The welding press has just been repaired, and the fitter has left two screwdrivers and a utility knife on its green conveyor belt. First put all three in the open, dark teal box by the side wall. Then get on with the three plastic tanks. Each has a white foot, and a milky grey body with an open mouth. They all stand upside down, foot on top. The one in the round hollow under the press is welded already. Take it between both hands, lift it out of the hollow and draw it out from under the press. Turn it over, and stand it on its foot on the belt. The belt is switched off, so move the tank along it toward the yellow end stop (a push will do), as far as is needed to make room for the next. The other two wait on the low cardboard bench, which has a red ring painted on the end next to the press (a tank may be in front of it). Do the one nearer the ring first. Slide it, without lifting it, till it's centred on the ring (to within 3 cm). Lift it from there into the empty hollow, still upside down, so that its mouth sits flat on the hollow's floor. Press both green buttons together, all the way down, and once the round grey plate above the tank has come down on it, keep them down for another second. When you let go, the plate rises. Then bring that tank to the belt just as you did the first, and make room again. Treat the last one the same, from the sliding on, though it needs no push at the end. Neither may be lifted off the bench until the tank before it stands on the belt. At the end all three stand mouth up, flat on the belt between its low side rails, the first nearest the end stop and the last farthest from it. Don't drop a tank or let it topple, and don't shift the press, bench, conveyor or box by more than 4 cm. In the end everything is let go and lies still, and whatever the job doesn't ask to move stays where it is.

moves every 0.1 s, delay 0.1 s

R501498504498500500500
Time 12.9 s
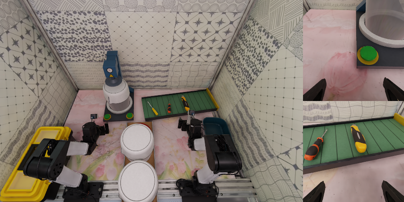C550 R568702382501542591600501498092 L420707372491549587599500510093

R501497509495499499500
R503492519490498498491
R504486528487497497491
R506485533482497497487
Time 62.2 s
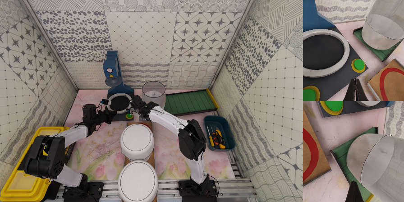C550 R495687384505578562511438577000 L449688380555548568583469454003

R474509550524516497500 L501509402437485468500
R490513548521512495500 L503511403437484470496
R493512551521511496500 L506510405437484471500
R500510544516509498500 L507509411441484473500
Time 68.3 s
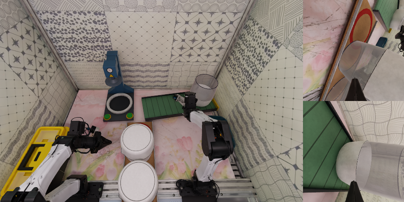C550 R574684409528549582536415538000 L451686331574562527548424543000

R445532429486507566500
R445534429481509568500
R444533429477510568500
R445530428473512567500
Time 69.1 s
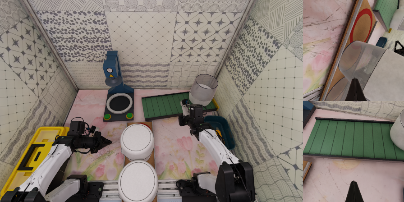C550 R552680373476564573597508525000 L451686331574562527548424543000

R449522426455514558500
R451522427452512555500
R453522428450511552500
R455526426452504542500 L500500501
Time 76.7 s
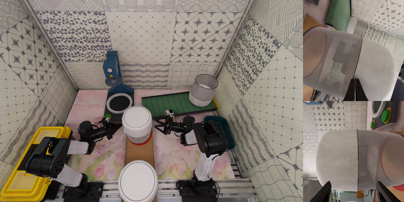C550 R512682360401498517498600499074 L462683357588507546490406534003

hold
hold
hold
R495499496501498500500 L502499499
R490499493501496500500 L503499497
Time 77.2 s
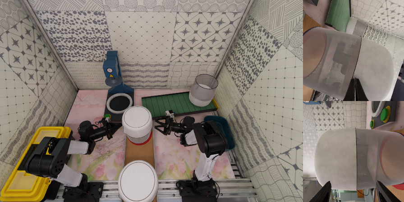C550 R512682359401498517498600498074 L462682358588507546490406533003

R486499490501494500500 L505499496500502500500
R486499490501494500500 L505500496
R491499494501495500500 L505501495500505500500
R496499498501494500500 L505501494499508500500
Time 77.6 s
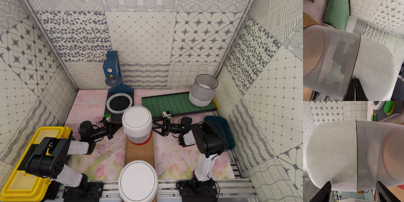C550 R508682356401498511498600498074 L463682357589506545490406533003

R497499499501495500500 L508501490499510499500
R495499498501495500500 L511501486499512499500
R493499497501495500500 L513503482499513499500
R491498495501494500500 L517501478500516499500
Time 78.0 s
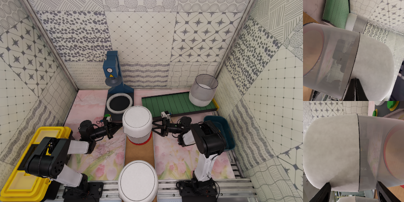C550 R507682355400498508498600499074 L463681357590506543491406532003

R490494495502494500500 L518497477501517499500
R489491495504494501500 L519493476502518498500
R489487495504494501500 L519489477503518498500
R489483496504494501500 L519484478504518498500
R489479496504494501500 L519481478503518498500
R489475496505494501500 L519478477503517498500
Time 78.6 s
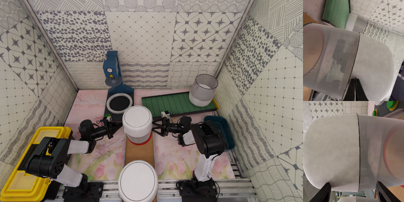C550 R507681355400499508498600497074 L463680357590506543491406533003

R488473495506494501500 L518475475504517498500
R488473494507494501500 L519474475505517498500
R489475493508494501500 L519476476506517498500
R489476493509493502500 L519477477507517498500
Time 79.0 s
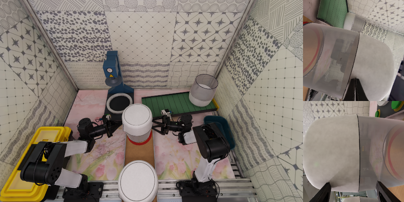C550 R507677356400498508498600497074 L463676357590505543490406532003

R488480493509493502500 L519482477506517499500
R488483493508493501500 L519485477505517499500
R488484492508493501500 L519486477505517499500
R488485491508493501500 L519487477506517498500
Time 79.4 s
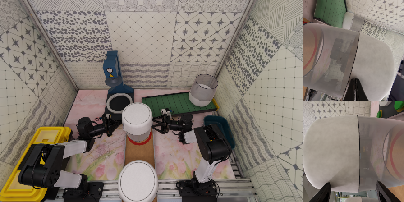C550 R507675356400498508498600497074 L464674357590505543491406532003

R488485491509493501500 L519486477506517498500
R488485491509493501500 L519486476506517498500
R488485491509493501500 L519486477506516498500
R488485492509493502500 L519486477506516498500
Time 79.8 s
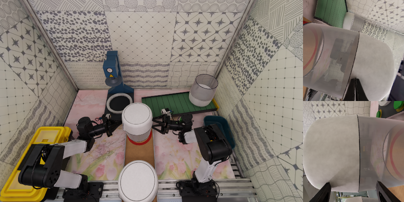C550 R507675356400498508498600497074 L464674357590506543491406532003

R485488498509495501500 L517491477505519498500
R481490503508496501500 L515495477504522498500
R475491511508497501500 L510496483504523498500
R468493516508497501500 L506498491504522499500
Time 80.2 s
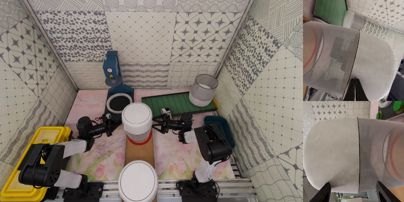C550 R507675358401499510498600497074 L463674357591505540491406532003

R461493520508495501500 L502500500503520499500
R458493523508496501500 L501500504503521499500
R455494525508496501500 L501502508502521498500
R452495524507495501500 L501503508501521498500
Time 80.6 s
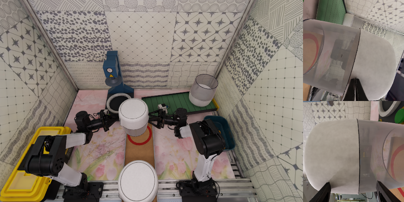C550 R500675367401499511498600498074 L457674366592505539492405531003

R451494523507494501500 L502503508500520498500
R450493520508494501500 L503502507500520497500
R452492514508494501500 L506501504500520497500
R453492509508493501500 L509501501500520497500
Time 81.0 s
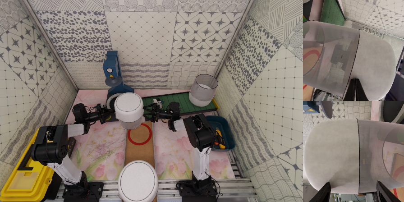C550 R492676379401499513498600498074 L449675379592505540492405531003

R458491501509492502500 L514500495500519497500
R462490495510491502500 L518499490501519497500
R466491488509491502500 L523501482500519497500
R469490484509490502500 L525501478500519497500
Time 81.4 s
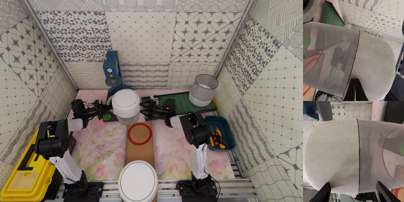C550 R487676385401498515498600500074 L444675386591505541492405529003

R470490482509490502500 L526500476500519497500
R470490482509490501500 L527500476500520497500
R471490481508490501500 L527500475499520497500
R471490481508490502500 L527500475499520497500
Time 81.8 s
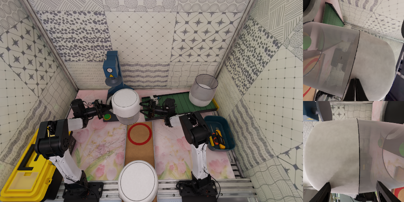C550 R487676385401498515498600500074 L444675386591505541492405529003

R471490481508490502500 L527500475499519496500
R471489481509490502500 L527499474500519496500
R471489481509490502500 L527499474500519496500
R471490481509490502500 L527500474500519496500
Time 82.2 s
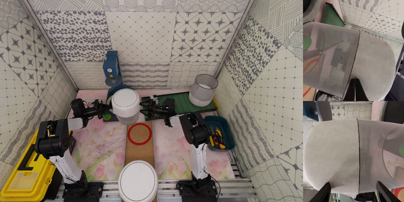C550 R487676386401498515498600500074 L444675387591505540492405530003

R471490480508490502500 L527500474500519497500
R471490480508490502500 L527500474500519497500
R471490480508490502500 L527501473500519497500
R471490480508490502500 L527500474500519497500
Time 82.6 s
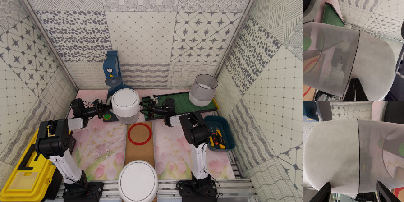C550 R487676386401498515498600500074 L444675387591505540492405529003

R471490480508490502500 L527500473500519497500
R468490484508491501500 L526501476498520496500
R465490488507491501500 L524503479496520496500
R459491497506492501500 L519503488496521495500
R453493503505492501500 L516503495495521495500
R446495510505493501500 L513505503495521494500
